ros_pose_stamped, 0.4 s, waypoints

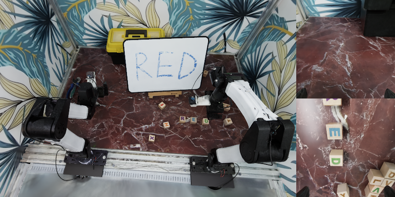R 241 -281 121, 0 -1 -100, 100 -3 0, 93. L 381 318 85, 91 10 -39, 10 -99 -2, 93. Camera -116 2 841, 49 2 -87, 6 -100 1
right_pose: {position: {x: 0.2410, y: -0.2810, z: 0.1209}, orientation: {x: 0.716, y: 0.698, z: -0.006, w: 0.003}}
right_gripper: {position: 0.0929}
left_pose: {position: {x: 0.3810, y: 0.3177, z: 0.0849}, orientation: {x: -0.833, y: -0.034, z: -0.550, w: 0.037}}
left_gripper: {position: 0.0934}

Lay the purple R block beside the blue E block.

right_pose: {position: {x: 0.2396, y: -0.2801, z: 0.1221}, orientation: {x: 0.714, y: 0.700, z: -0.005, w: 0.000}}
right_gripper: {position: 0.0934}
left_pose: {position: {x: 0.3812, y: 0.3177, z: 0.0851}, orientation: {x: -0.833, y: -0.034, z: -0.550, w: 0.037}}
